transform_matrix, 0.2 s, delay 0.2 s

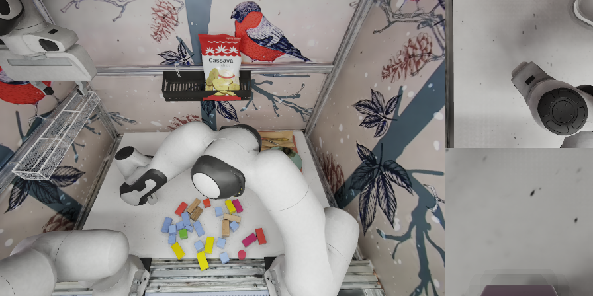R 320 291 47, -4 1 -100, 74 67 -2, 29. L 339 353 578, -3 0 -100, -1 -100 0, 77. Camera -120 -58 881, 65 0 -76, -1 -100 0
right matrix: -0.669 0.743 -0.037 0.320 0.743 0.669 0.010 0.291 0.032 -0.021 -0.999 0.047; gripper: 0.029
left matrix: 1.000 -0.015 -0.026 0.339 -0.015 -1.000 0.002 0.353 -0.026 -0.001 -1.000 0.578; gripper: 0.077

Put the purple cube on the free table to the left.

right matrix: -0.676 0.736 -0.005 0.327 0.736 0.676 -0.004 0.294 0.001 -0.007 -1.000 0.036; gripper: 0.025
left matrix: 1.000 -0.015 -0.027 0.339 -0.015 -1.000 0.002 0.353 -0.027 -0.001 -1.000 0.578; gripper: 0.078
